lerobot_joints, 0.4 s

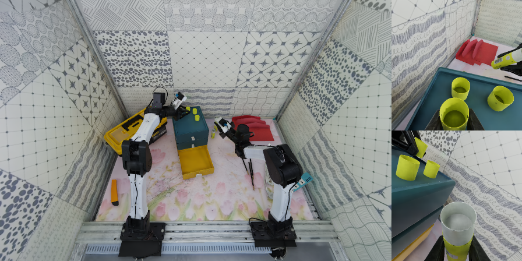R joints 18 116 64 52 -19 -27, 523 -73 207, 80 61 -1, 54 -71 45, 24. L joints -8 128 120 -27 49 28, 568 107 252, 42 -82 -37, -88 -47 3, 24. Camera -110 63 901, 63 -1 -77, -1 -100 0
{"right_j1.pos": 18.1, "right_j2.pos": 115.9, "right_j3.pos": 63.9, "right_j4.pos": 52.4, "right_j5.pos": -19.2, "right_j6.pos": -27.3, "right_grip.pos": 27, "left_j1.pos": -7.6, "left_j2.pos": 128.2, "left_j3.pos": 120.3, "left_j4.pos": -27.4, "left_j5.pos": 49.2, "left_j6.pos": 27.6, "left_grip.pos": 28}

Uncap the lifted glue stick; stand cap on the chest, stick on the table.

{"right_j1.pos": 17.1, "right_j2.pos": 123.0, "right_j3.pos": 65.3, "right_j4.pos": 50.9, "right_j5.pos": -12.7, "right_j6.pos": -16.3, "right_grip.pos": 0, "left_j1.pos": -6.9, "left_j2.pos": 128.8, "left_j3.pos": 116.3, "left_j4.pos": -23.0, "left_j5.pos": 47.9, "left_j6.pos": 28.1, "left_grip.pos": 0}
